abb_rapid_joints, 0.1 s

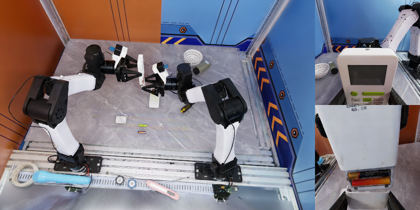R joints 27 116 58 50 -64 2, 344 35 159, -1 100 -7, 99 0 -15, 53. L joints -13 102 57 46 78 -3, 353 59 246, 0 -100 0, -100 0 3, 54. Camera -162 -40 842, 50 2 -86, 6 -100 1
T_ROB_R: MoveAbsJ [26.7,115.9,57.5,50.2,-64.0,2.0], vmax, fine, tool0;
T_ROB_R: g_MoveTo 53.4;
T_ROB_L: MoveAbsJ [-12.6,101.7,57.2,45.8,77.8,-2.9], vmax, fine, tool0;
T_ROB_L: g_MoveTo 54.0;

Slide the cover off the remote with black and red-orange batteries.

T_ROB_R: MoveAbsJ [26.7,116.4,57.5,51.2,-63.8,2.1], vmax, fine, tool0;
T_ROB_R: g_MoveTo 43.2;
T_ROB_L: MoveAbsJ [-12.6,101.7,57.2,45.7,77.8,-2.9], vmax, fine, tool0;
T_ROB_L: g_MoveTo 12.8;
